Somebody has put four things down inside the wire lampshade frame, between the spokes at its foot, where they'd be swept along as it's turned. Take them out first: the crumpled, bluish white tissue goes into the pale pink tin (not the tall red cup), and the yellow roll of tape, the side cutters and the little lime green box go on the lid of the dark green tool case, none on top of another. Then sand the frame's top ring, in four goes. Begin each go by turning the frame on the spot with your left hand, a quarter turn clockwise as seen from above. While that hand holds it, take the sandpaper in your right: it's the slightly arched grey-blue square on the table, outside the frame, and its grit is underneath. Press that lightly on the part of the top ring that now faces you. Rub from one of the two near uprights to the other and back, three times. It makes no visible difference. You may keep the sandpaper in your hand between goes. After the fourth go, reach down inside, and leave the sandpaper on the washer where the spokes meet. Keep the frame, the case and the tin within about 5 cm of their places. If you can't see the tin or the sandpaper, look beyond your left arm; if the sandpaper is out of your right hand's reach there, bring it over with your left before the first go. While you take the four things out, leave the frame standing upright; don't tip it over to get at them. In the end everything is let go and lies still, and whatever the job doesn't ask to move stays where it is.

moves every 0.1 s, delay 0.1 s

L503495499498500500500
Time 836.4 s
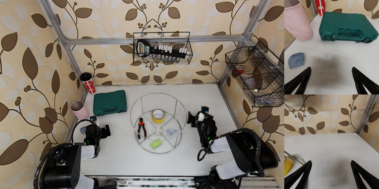C549 R579689379503523597600504496093 L424704362487558581598495519093

L505491498496499500500
L509483493492497501500
L511474491489495502500
L515461491489494502500
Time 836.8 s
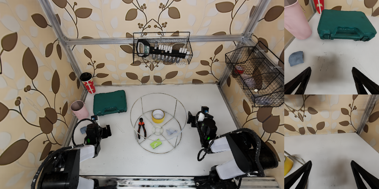C549 R579689379503523597600504496093 L426702361488561578598496519093

L517454491488493503500
L521450491488494503500
L522448490488494503500
L522448489488494503500
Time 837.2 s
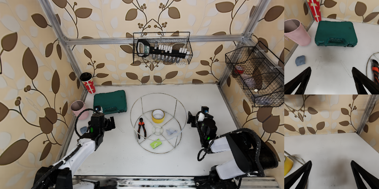C549 R579689379503523597600504496093 L436683364487564576598498519093

L522448488488493504500
L525449488489493504493
L528454489488493505493
L533464489487493506489
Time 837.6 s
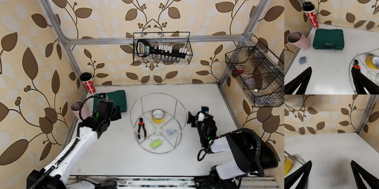C549 R579689379503523597600504496093 L448661365487567573598499519089

L538468490488493507492
L535480490489494507488
L530489490490494508492
L522496491492494507500
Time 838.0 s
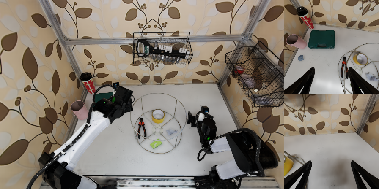C549 R579689379503523597600504496093 L466649366486572568598502518074

L515497492494494507500
L511498494496496506494
L509497496498497505494
L508497498499498504500
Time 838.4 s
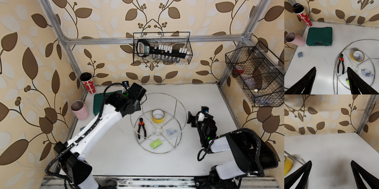C549 R579689379503523597600504496093 L475648365483576563598507518069

L507497499500498503500
L505497500500498503500
L504497500500498503500
L504497500500499503500
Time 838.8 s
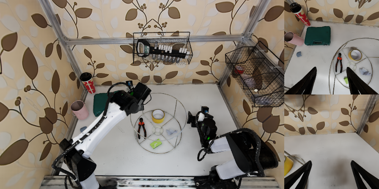C549 R579689379503523597600504496093 L479648365483577562598507518067

L504498500500499504500
L504498500500499504500
L503498500501499503500
L499498500501498503500
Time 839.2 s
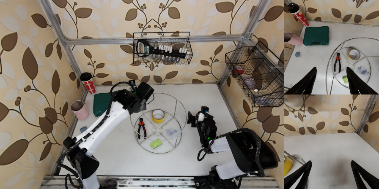C549 R579689379503523597600504496093 L482648366484577562598507516067

L496497499501498503500
L496497500501498503500
L496497500501498503500
L496497500501498503500
L496498500501498503500
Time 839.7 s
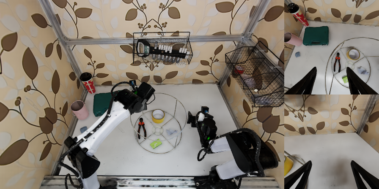C549 R579689379503523597600504496093 L482648366484577562598507517067

L497499500
L498500500
hold
hold
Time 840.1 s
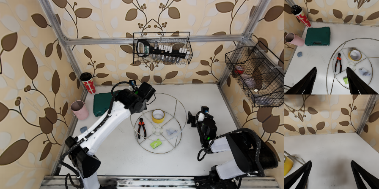C549 R579689379503523597600504496093 L482648366481576562598510518067

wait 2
L505505500
L510510500498500500500
L519521501497499500500
L526530502495498499500
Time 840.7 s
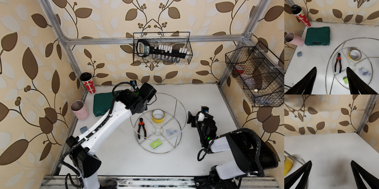C549 R579689379503523597600504496093 L484650366481576562598510518067

L527536501495498499500
L526537502495498499500
L523535502496499498500
L519539503496500497495
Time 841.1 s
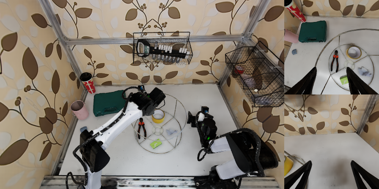C549 R579689379503523597600504496093 L492660366478579557597513518067

L516543503495500497495
L514548502494501497500
L513551502494501497500
L510553501494502497500
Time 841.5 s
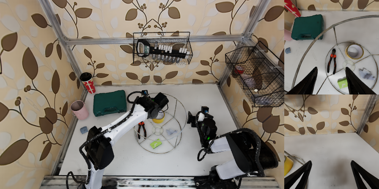C549 R579689379503523597600504496093 L495674367478581554597515518063

L508551501495502496500
L502548499495503496500
L498544498496503496500
L496538497496503497500
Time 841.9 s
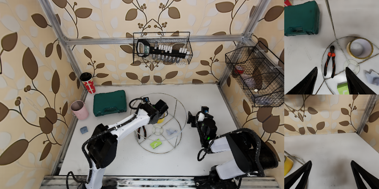C549 R579689379503523597600504496093 L496687366478583551597515517063

L495527499497503496500
L495518500498502497500
L494515499498502498500
L494512498498501498500
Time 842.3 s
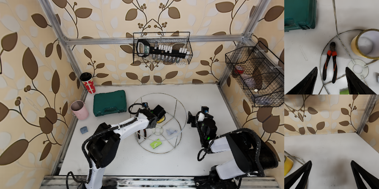C549 R579689379503523597600504496093 L494696365479585549598516515063

L493510497498501499500
L492509497497501499500
L492509497497501499500
L491509497497501499500
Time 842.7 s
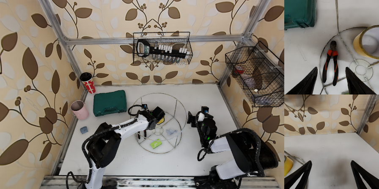C549 R579689379503523597600504496093 L493699364478585548597516515063

L491509496497501499500
L493506497497501499500
L495503498497501499500
L497501498498501498500
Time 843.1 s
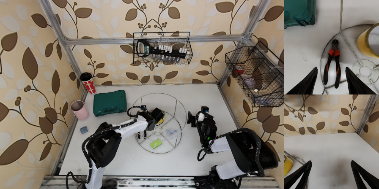C549 R579689379503523597600504496093 L491702364477585547597518515063

L497501498498501498500
L497501498498501498500
L496501498498501498500
L497501498
L498498499
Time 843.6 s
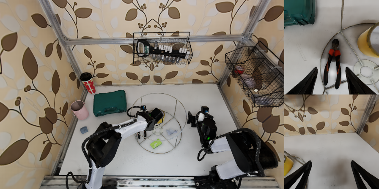C549 R579689379503523597600504496093 L491703363478586546597517515063

L501495500
L501495500
L500497500
hold
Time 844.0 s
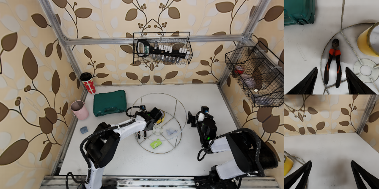C549 R579689379503523597600504496093 L491702363479586546598516514063

hold
hold
L503505505501501500500
L506509510502502499500
L505517512502502499500
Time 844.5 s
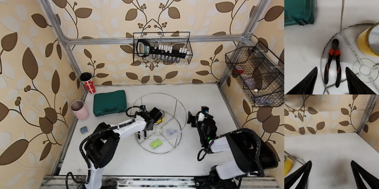C549 R579689379503523597600504496093 L491701364480586547598515514063

L502525512
L500526507
L499529505
L500526503
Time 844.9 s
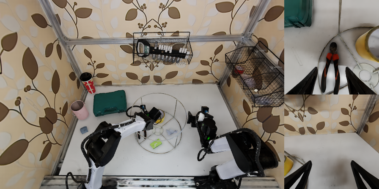C549 R579689379503523597600504496093 L492704367482585549598513513063

L500525503
L499524502
L499521502
L498520500497500502500
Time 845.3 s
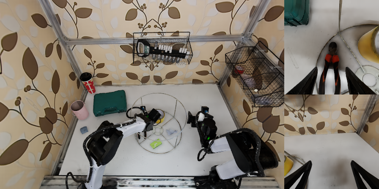C549 R579689379503523597600504496093 L491708367483585550598513513063

L497520499497500503500
L496522498496500503500
L495522497496500503500
L496520498496500503500
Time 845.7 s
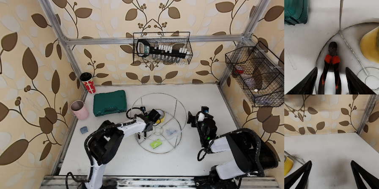C549 R579689379503523597600504496093 L491710368482585549598513513063

L497517498497500503500
L499515498497500503500
L499514499498500502500
L499513499498500502500
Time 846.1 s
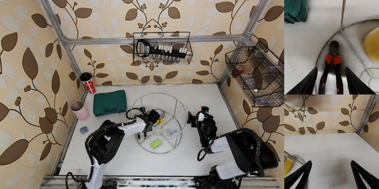C549 R579689379503523597600504496093 L490712367481586548598514513063

L499513499498500502500
L499511498498500502500
L500506499
hold
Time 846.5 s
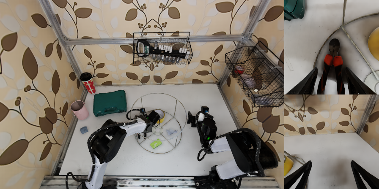C549 R579689379503523597600504496093 L490715367480586547598516512063

hold
L500501500500500500460
L500501500500500500460
L500501500500500500460
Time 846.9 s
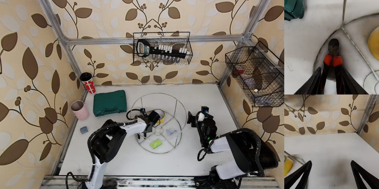C549 R579689379503523597600504496093 L490715367480586547598516512047

L500501500500500500460
L500501500500500500460
L500494498
L500487497499499501490
L500474494499500502490
L501462492499500502490
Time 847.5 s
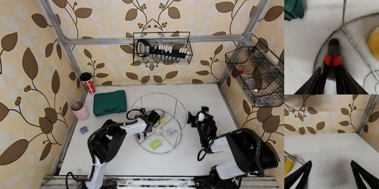C549 R579689379503523597600504496093 L489715366479587545598517512047

L505447495
L511434497504501499490
L514420498507502497490
L513414498508502497490
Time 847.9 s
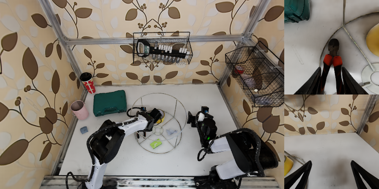C549 R579689379503523597600504496093 L490707365476588542597521510047

L509410497508503497490
L506409497507503498490
L500408499507504499490
L496408501506505499490
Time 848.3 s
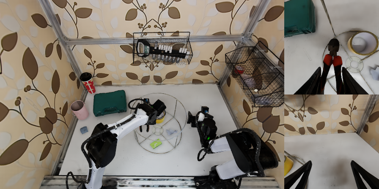C549 R579689379503523597600504496093 L496685366481586547598517508047

L484414510505506498490
L473421518504505498490
L465442524502503499490
L462460527501502500490
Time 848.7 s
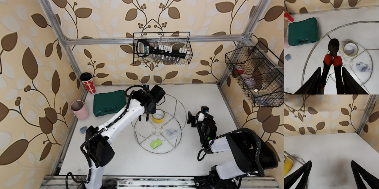C549 R579689379503523597600504496093 L494661372488584553599512504047

L467479526499502501490
L481491516498504501490
L483491518499503499490
L481487522501502498490
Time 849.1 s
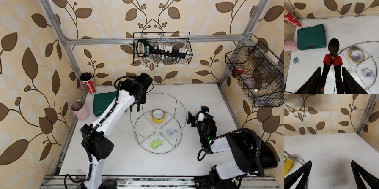C549 R579689379503523597600504496093 L483657380486585551599514505047

L476483531504500497490
L479484526504500497490
L479490525504499498490
L481493526504500498490
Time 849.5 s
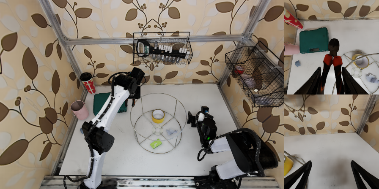C549 R579689379503523597600504496093 L475657389486585550599513507047

L479495532506499498490
L482493527506499498490
L482495529507498498490
L485496531509498498490
